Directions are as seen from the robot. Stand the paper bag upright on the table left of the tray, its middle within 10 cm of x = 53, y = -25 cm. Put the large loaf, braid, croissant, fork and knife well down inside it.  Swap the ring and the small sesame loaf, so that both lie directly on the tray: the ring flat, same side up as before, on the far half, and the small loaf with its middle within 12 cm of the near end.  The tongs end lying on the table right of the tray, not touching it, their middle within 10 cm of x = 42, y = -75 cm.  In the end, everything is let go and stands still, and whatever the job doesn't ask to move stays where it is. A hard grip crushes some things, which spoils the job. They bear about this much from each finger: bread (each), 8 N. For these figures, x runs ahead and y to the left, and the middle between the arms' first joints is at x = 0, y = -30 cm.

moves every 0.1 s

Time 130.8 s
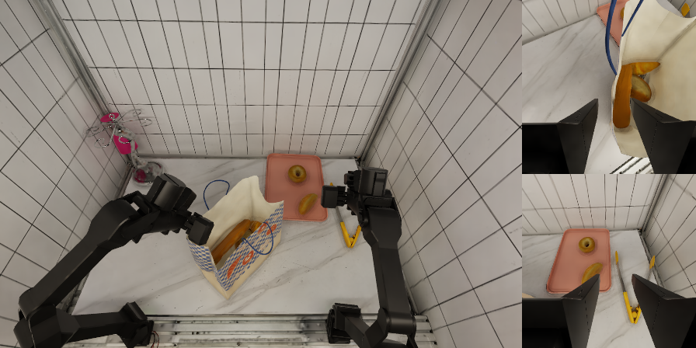C550 R573654363506563577600500492038 L460655339531580552587499450038

L501518502
L502518503
L502516503
L502514503
L501512502
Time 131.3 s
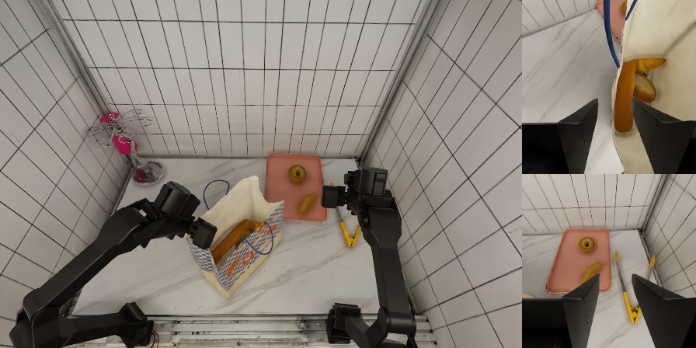C550 R573654363506563577600500492038 L460662340530580552587499451038

L501510501
L500505500
hold
hold
hold
hold
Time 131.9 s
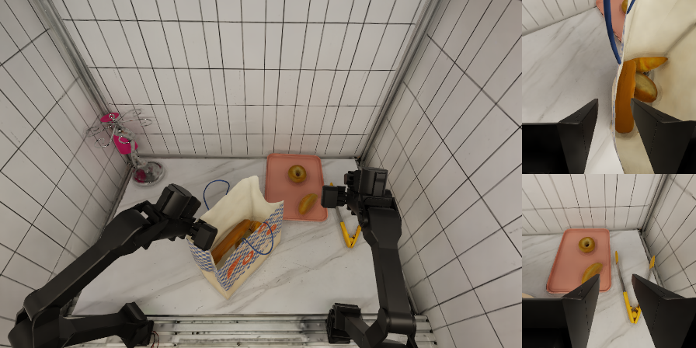C550 R573654363506563577600500492038 L460664340530580552587499451038

L500500501500499500461
L501500500500499500461
L500500500500500500476
hold
hold
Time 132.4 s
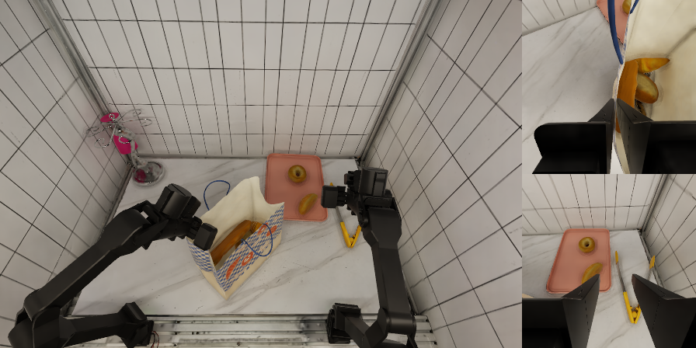C550 R573654363506563577600500492038 L460664340530580552587499451001

hold
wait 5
L500495502500499500499
L499490503
L498485505500498500499
L497482506500497500499
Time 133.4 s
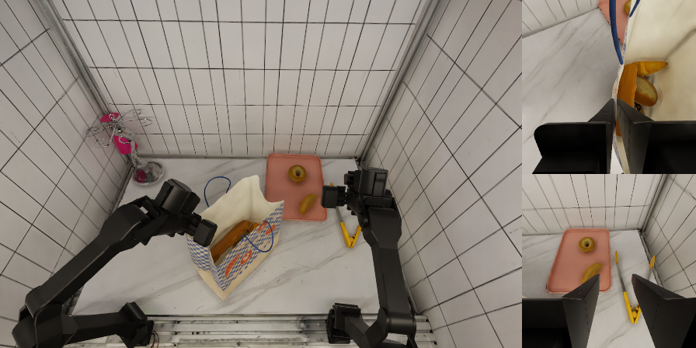C550 R573654363506563577600500492038 L460661341529581552588499452001

L496481511500496500499
L495481514501495500499
L493484522501493500499
L491486528501491500499
L488490537500489499499
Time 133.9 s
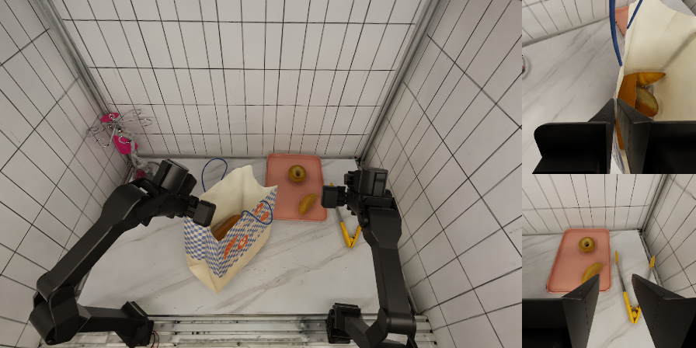C550 R573654363506563577600500492038 L457654352522581555593500462001

L488492542500488499499
L485495547501488500499
L486497548501489500499
L485498548500490500499
L485498549500490500499
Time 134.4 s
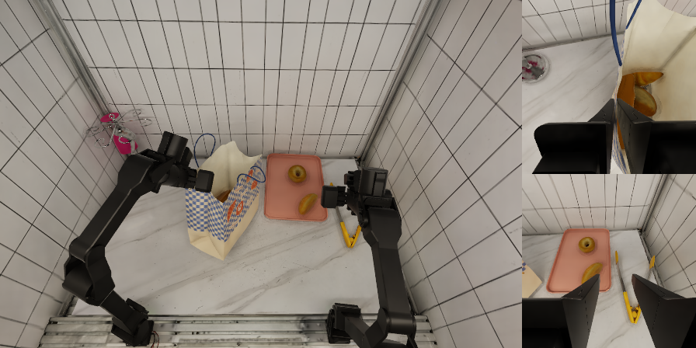C550 R573654363506563577600500492038 L450653376512581558598500481001

L486501545501491500499
L488504541501493500499
L490508532501495500499
L493512524501496499499
L496515515
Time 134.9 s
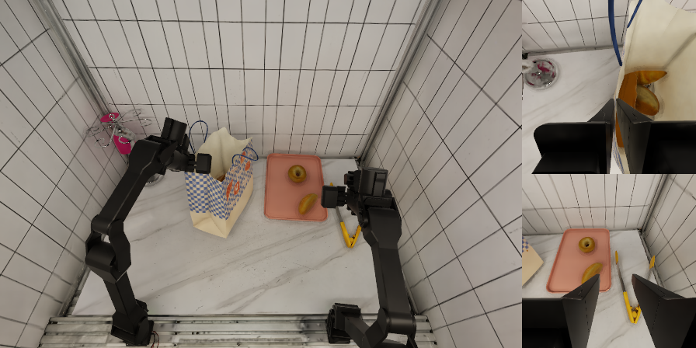C550 R573654363506563577600500492038 L445657392506580560600500491001

L498515509
L498514505499499500499
L499513503
L500511502
L500510501
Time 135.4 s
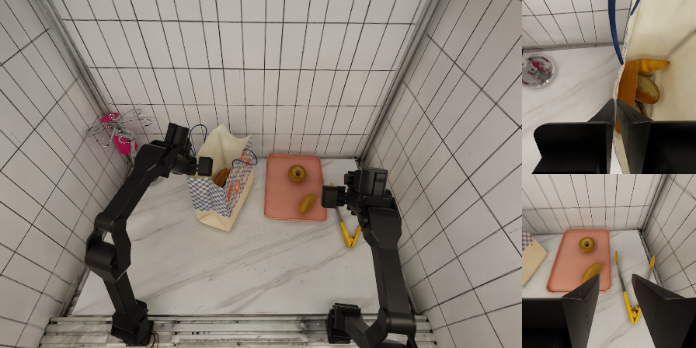C550 R573654363506563577600500492038 L444663394505581559600500492001

L500505500
L500502500
hold
hold
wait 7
L500500500500500500530
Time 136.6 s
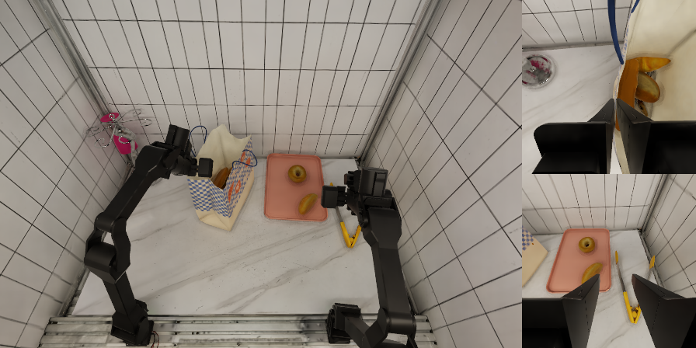C550 R573654363506563577600500492038 L444664394505581559600499492005

L500500500500500500530
L500499500500500500523
hold
hold
hold
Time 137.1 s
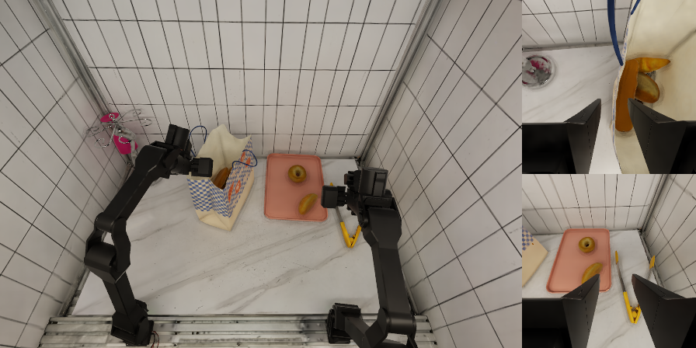C550 R573654363506563577600500492038 L444664394505580559600499492032

L499492496
L499485492
L499476488
L498472487
L498473487
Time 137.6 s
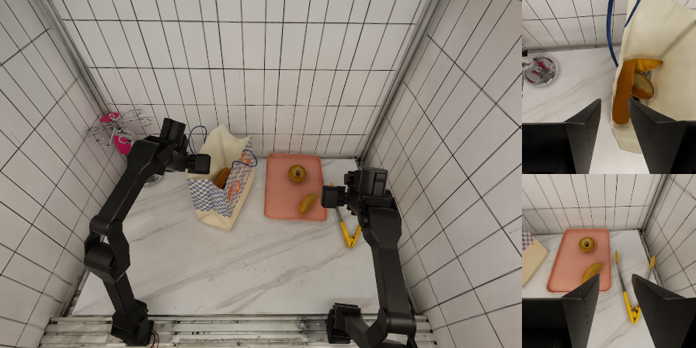C550 R573654363506563577600500492038 L444656391506581559600499491032

L498474487502499500500
L495480481505500500500
L491483475507500500500
L486486466509500499500
L484489459509500500500
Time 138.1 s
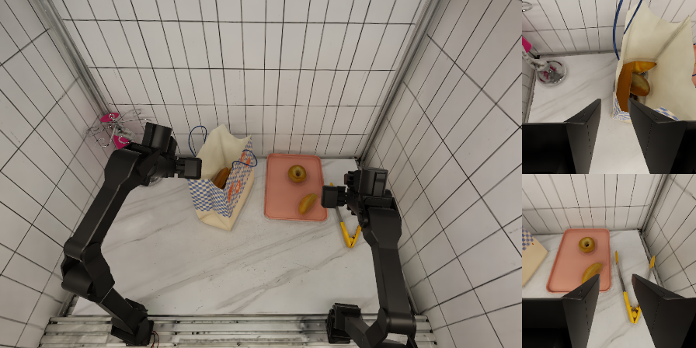C550 R573654363506563577600500492038 L440645378506574567600499492032

L484492460509499500500
L486493463510499499500
L488496471509500499500
L491497478507500499500
L495499489503500500500
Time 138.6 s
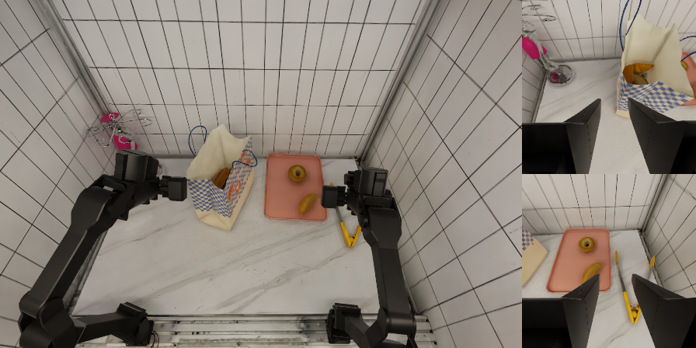C550 R573654363506563577600500492038 L434642363507564577600499492032

L498500496
hold
hold
hold
hold
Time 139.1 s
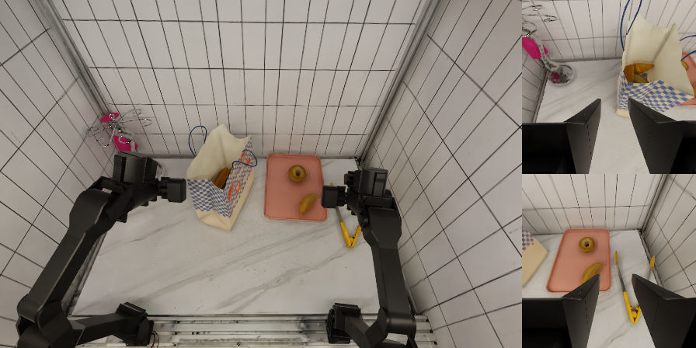C550 R573654363506563577600500492038 L434642362507564577600499492032

hold
hold
hold
hold
hold
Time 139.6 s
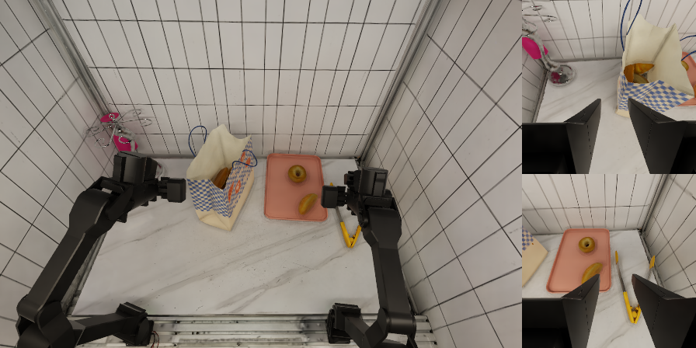C550 R573654363506563577600500492038 L434642362507564577600499492032

hold
hold
hold
hold
hold
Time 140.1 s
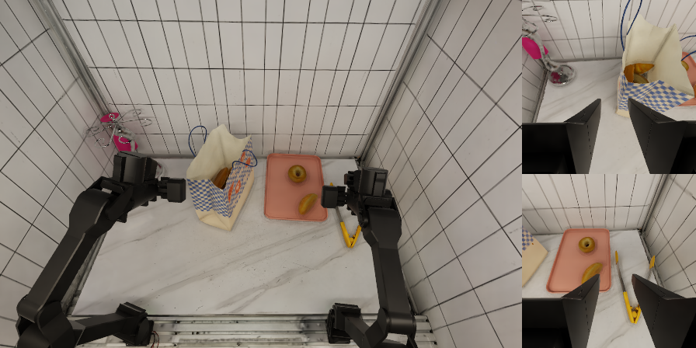C550 R573654363506563577600500492038 L434642362507564577600499492032

done
